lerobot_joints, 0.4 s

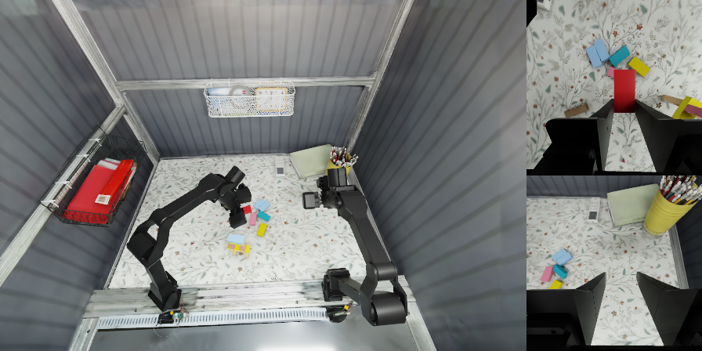R joints 2 66 61 -50 0 0, 297 -294 207, 57 2 -82, 3 -100 0, 45. L joints -38 104 88 -61 8 34, 295 43 140, 11 -25 -96, -96 -29 -3, 26. Camera -129 -53 892, 63 -1 -78, -4 -100 -2
{"right_j1.pos": 2.4, "right_j2.pos": 65.5, "right_j3.pos": 60.9, "right_j4.pos": -50.3, "right_j5.pos": 0.3, "right_j6.pos": 0.0, "right_grip.pos": 52, "left_j1.pos": -38.2, "left_j2.pos": 103.7, "left_j3.pos": 88.4, "left_j4.pos": -60.6, "left_j5.pos": 7.5, "left_j6.pos": 34.4, "left_grip.pos": 31}

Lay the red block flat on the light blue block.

{"right_j1.pos": 2.4, "right_j2.pos": 65.5, "right_j3.pos": 60.9, "right_j4.pos": -50.3, "right_j5.pos": 0.3, "right_j6.pos": 0.0, "right_grip.pos": 52, "left_j1.pos": -41.0, "left_j2.pos": 93.4, "left_j3.pos": 92.1, "left_j4.pos": -72.8, "left_j5.pos": 10.0, "left_j6.pos": 47.8, "left_grip.pos": 23}
